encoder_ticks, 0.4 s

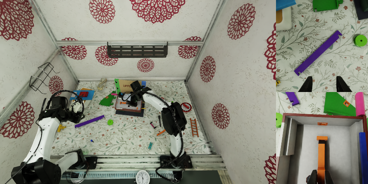R joints 32 114 92 -39 -22 -47, 383 16 139, 21 57 -79, 98 -11 18, 9. L joints 14 62 56 -60 17 30, 248 319 181, 46 -17 -87, -35 -94 0, 34. Camera -130 -64 879, 64 0 -77, -1 -100 0
2413,3341,3100,1604,1794,1508,9,2207,2754,2686,1370,2238,2388,34

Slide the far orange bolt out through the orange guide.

2413,3341,3099,1597,1805,1515,0,2207,2754,2686,1370,2238,2388,34
